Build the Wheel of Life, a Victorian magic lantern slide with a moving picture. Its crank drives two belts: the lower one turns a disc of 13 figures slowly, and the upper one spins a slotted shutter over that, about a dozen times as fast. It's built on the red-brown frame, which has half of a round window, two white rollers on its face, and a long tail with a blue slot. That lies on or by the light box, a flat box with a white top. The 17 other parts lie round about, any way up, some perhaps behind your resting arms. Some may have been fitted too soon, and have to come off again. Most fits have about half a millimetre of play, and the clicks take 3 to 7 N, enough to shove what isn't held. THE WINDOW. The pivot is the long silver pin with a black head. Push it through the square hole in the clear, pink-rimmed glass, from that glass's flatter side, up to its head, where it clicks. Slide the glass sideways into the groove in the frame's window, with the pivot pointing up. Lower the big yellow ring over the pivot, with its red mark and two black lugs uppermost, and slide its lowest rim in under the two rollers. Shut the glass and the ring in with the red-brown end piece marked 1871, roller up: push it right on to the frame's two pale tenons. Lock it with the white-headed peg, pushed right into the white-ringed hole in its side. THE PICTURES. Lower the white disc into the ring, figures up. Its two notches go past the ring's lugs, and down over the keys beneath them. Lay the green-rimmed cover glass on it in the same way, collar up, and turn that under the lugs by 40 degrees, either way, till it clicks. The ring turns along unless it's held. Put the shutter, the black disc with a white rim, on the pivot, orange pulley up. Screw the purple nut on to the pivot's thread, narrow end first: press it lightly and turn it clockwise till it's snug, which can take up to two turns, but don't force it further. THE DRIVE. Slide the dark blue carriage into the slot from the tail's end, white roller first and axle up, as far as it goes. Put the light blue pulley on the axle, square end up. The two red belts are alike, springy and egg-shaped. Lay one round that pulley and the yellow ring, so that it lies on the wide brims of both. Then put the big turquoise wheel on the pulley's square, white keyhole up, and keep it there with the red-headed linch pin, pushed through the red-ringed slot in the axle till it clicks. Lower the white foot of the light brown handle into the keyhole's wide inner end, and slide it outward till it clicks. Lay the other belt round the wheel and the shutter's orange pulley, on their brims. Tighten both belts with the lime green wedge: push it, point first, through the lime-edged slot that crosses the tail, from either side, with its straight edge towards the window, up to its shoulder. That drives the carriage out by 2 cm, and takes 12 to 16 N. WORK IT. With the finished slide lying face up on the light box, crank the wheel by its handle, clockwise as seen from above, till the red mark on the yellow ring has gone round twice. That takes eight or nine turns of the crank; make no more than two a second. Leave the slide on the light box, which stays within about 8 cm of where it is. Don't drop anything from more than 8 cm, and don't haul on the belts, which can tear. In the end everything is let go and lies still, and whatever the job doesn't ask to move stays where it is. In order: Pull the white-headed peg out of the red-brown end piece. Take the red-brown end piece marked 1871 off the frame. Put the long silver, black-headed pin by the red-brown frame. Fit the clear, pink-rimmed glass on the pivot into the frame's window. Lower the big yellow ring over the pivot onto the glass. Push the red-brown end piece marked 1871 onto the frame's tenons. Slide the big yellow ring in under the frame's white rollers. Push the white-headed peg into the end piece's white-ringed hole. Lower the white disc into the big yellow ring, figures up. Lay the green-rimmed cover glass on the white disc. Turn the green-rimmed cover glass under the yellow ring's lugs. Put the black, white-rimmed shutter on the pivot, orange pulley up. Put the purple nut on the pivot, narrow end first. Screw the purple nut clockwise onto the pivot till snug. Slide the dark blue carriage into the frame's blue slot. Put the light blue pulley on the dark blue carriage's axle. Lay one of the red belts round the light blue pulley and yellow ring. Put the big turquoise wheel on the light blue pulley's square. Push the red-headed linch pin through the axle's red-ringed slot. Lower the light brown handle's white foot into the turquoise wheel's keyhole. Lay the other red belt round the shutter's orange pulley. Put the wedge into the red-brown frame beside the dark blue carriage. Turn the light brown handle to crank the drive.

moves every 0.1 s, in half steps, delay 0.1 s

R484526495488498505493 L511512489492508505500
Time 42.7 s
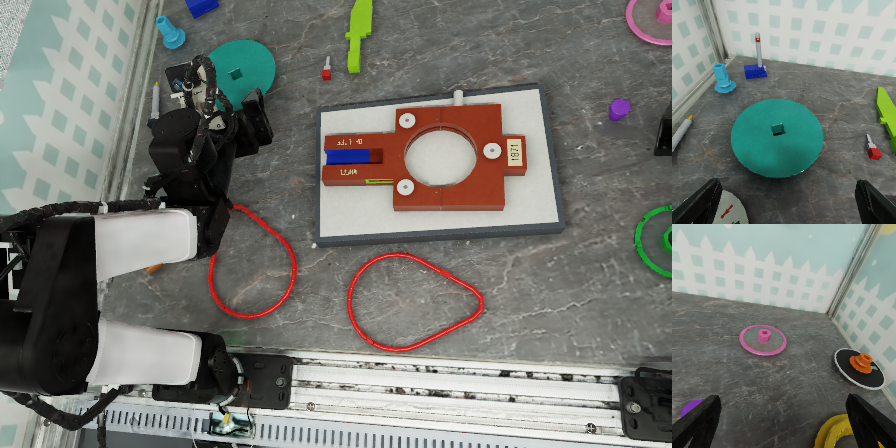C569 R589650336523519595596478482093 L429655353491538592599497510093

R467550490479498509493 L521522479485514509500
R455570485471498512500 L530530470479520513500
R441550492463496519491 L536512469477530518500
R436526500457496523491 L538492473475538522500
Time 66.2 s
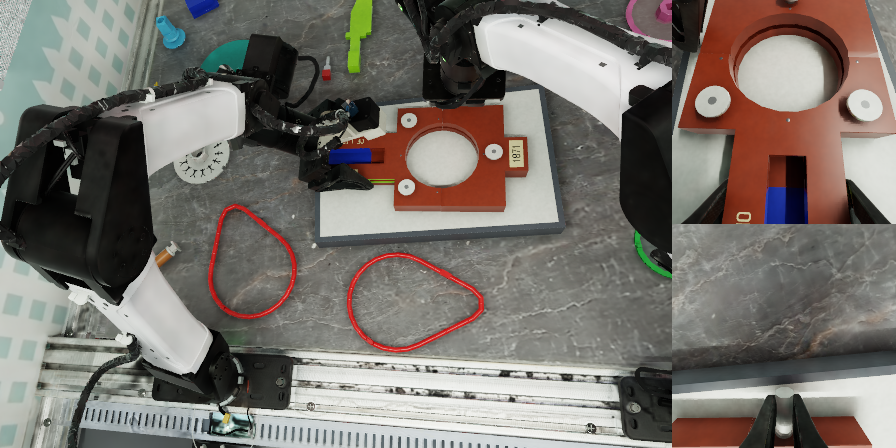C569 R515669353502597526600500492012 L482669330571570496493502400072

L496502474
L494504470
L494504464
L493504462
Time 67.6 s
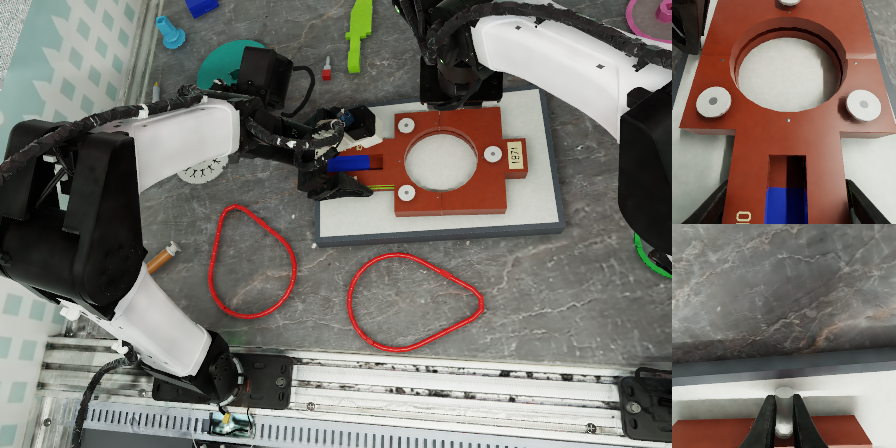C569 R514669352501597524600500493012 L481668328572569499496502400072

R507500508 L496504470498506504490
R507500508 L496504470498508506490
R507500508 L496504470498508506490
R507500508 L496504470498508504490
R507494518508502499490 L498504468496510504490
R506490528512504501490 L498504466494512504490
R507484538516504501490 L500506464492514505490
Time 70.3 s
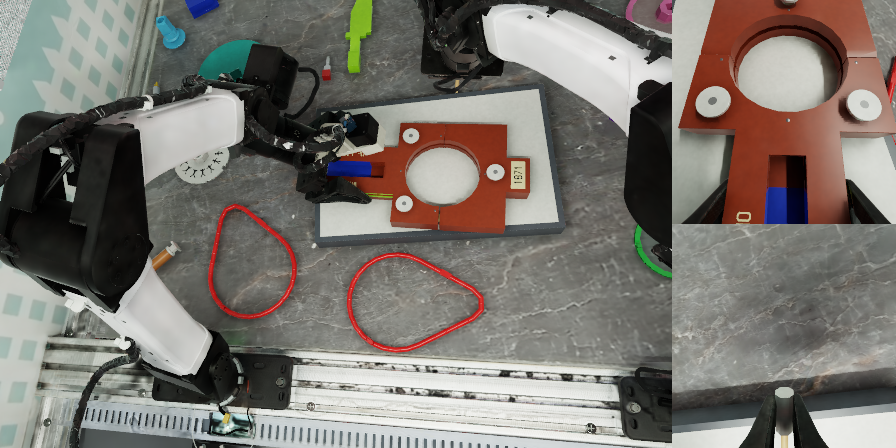C569 R514664363500591540599505488012 L481668325571570491487500401072

R504498498 L502508478488500501490
L501508478488500501490
L501508478488500501490
L502508478488500501490
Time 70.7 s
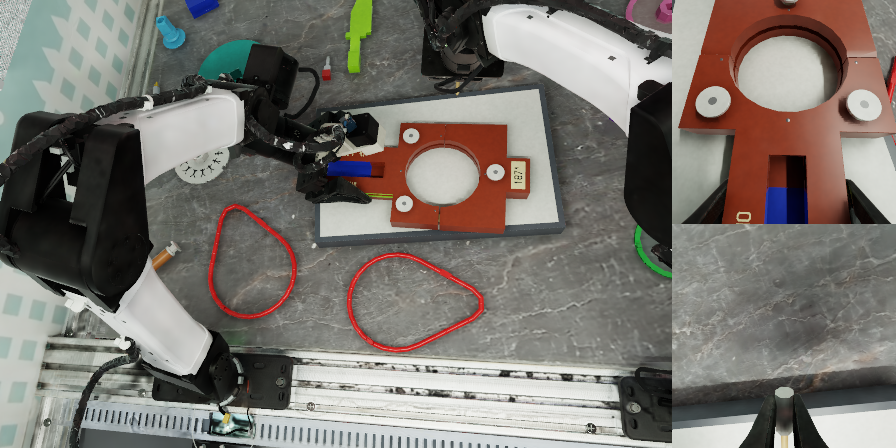C569 R515664363500592540599505489012 L482668325571570491487500401072

L502508478488500501490
L501508478488500501490
L501508478488500501490
L501508478488500501490
R521482485498494498490 L499506486490496501490
R540468467494488496490 L498506494490492501490
R538470469494488498490 L498506494492492501490
R552474466496490498490 L496504498492490501490
R563490460494492498490 L494504502494488500490
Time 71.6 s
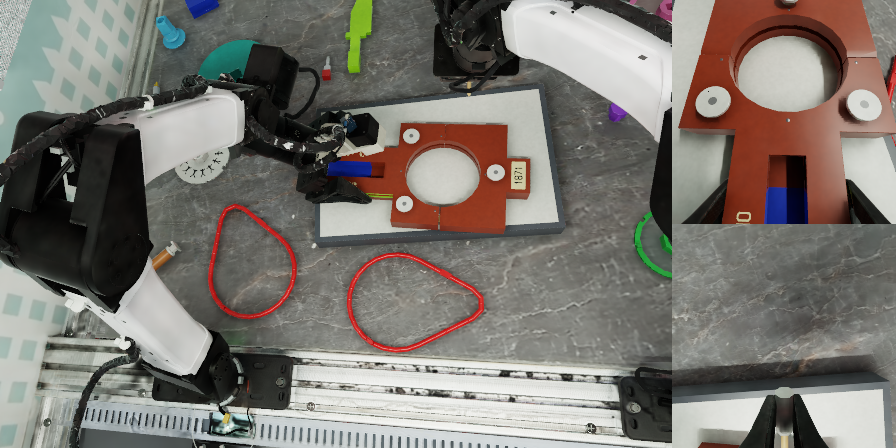C569 R519658359499592539600504493012 L482668325571570491487500401072

R575502447490492497490 L494502506494486500490
R575506453492494497490 L493502511496484500490
R571506457494494498490 L491502513496482500490
R569516455494496498490 L489502515498482500490
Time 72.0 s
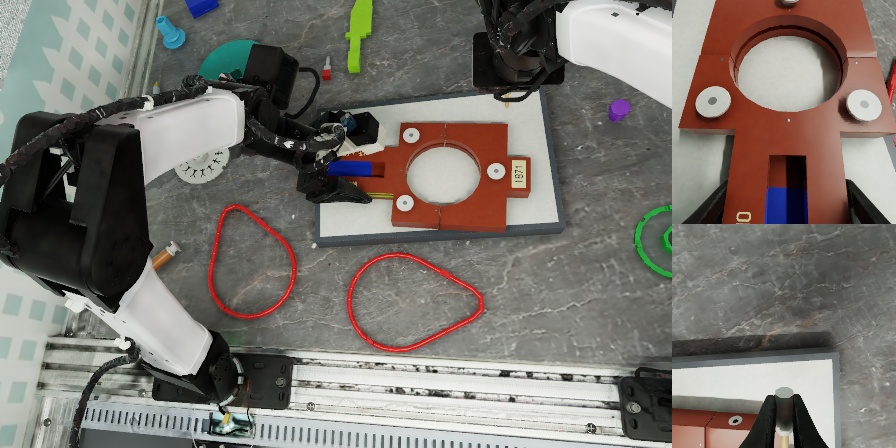C569 R532658350501594534600501495012 L482668325571569491488500401072

R548516469496496500490 L489502515498484500490
R546524471494496500490 L489502513498486502490
R550530469494496500490 L489502513500486502490
R563538458492498501490 L489502513500486502490
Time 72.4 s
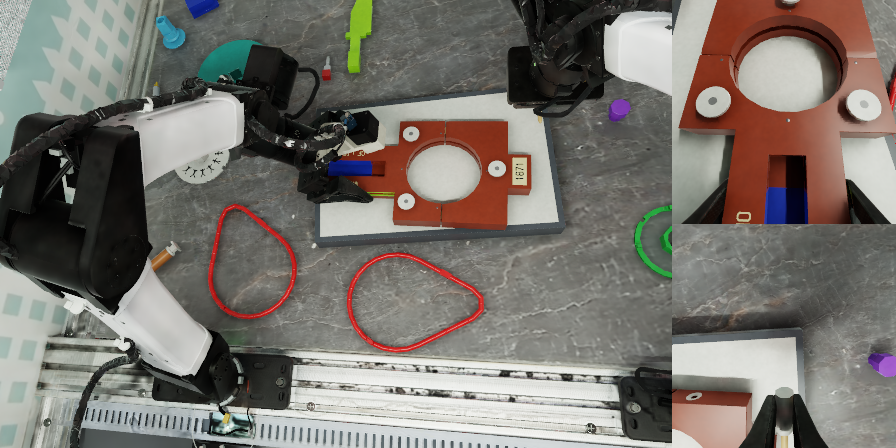C569 R541660344501595531600500496012 L482668325572569492489500401072

R552532466494500500490 L487502513498486502490
R542534473496500502490 L487502513498488502490
R534538476496498502490 L487502513498488502490
R536544471 L487502513498488502490
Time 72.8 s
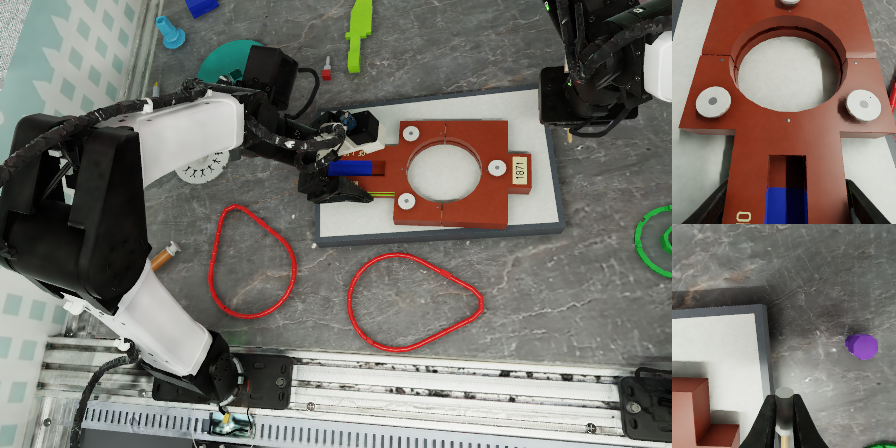C569 R550664338502596528600499495012 L482668325572569493490500401072

R534540476494500500490 L487502513498488502490
R525532484 L489502511498488502490
R515530491 L491502511498488502490
R511532491 L491502511500490502490
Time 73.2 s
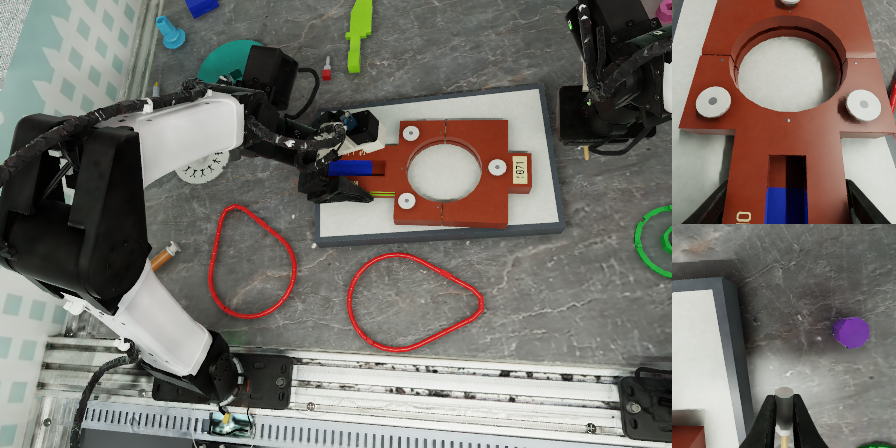C569 R555668334502597526600499495012 L482668325572569493490500400072

R508532493 L489502511500490502490
R508530495 L489502511500490502490
R506528496 L489502511500490502490
R508530495 L489502511500490502490
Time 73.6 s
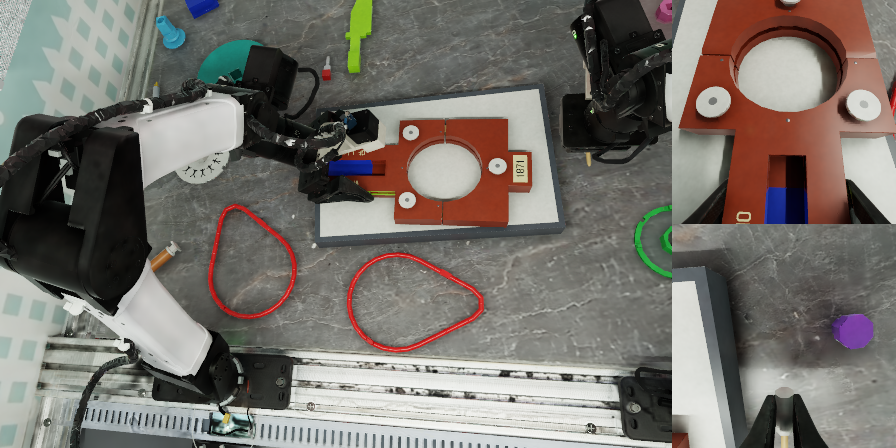C569 R555671334502596526600499495012 L482668325572569493491499400072

R507532491 L489502511500490502490
R508528493 L489502509500490502490
R506524494 L489502509500492502490
R504520496 L489502509500492502490
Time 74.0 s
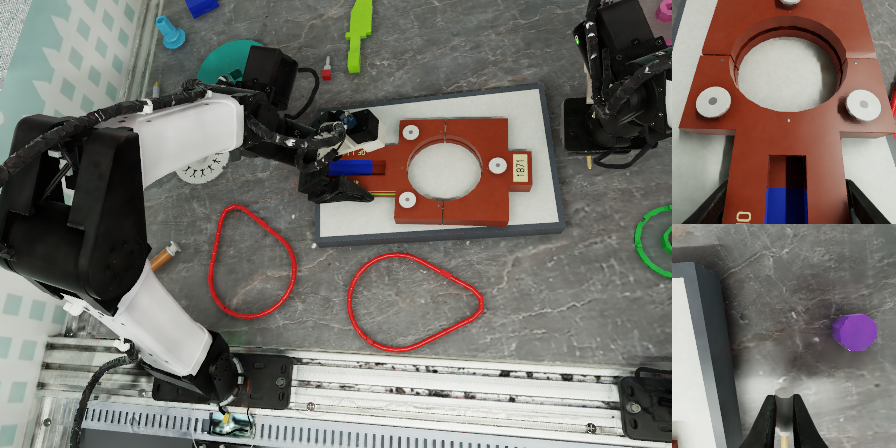C569 R556672334502596527600499495012 L482668325572569493491500400072

R504520494494500500490 L489502509500492502490
R503520492494500500490 L489502509500492502490
R503520492494500500490 L491502509500492502490
R503520492494500500490 L491502509500492504490
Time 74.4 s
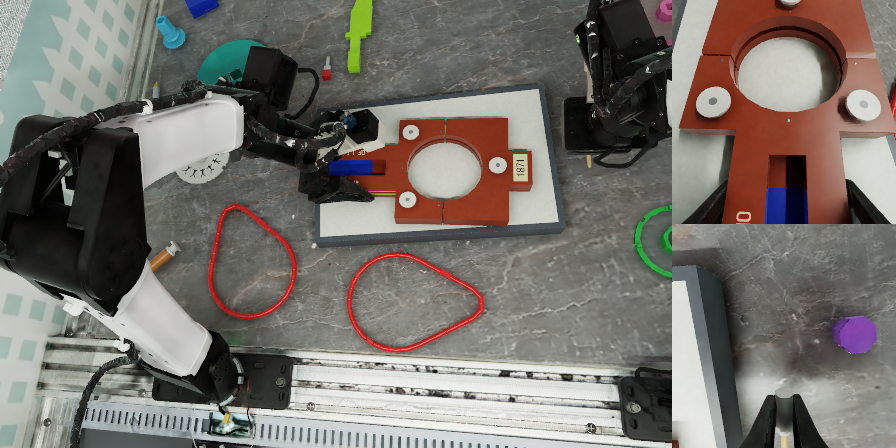C569 R556673334501596527600500495012 L482668325572569493491500400072

R503518492494500500490 L490502507500494504490
R502516494 L490502507500494504490
R502512496 L490502507500494504490
R500508498 L490502507500494504490
